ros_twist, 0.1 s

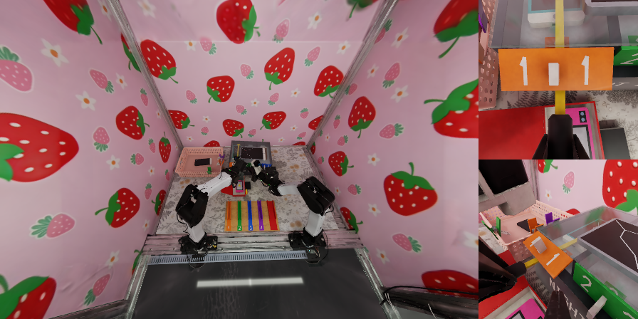R 409 7 147, 68 72 -16, 73 -69 0, 0. L 390 93 119, 62 -4 -78, -9 -100 -2, 20. Camera -119 87 893, 63 -2 -77, -3 -100 0

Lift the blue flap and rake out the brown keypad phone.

right_twist: {linear: {x: 0.000, y: 0.000, z: 0.000}, angular: {x: 0.00, y: 0.00, z: 0.00}}
right_gripper: {position: 0.000}
left_twist: {linear: {x: -0.005, y: -0.002, z: 0.022}, angular: {x: -0.01, y: 0.07, z: 0.01}}
left_gripper: {position: 0.000}
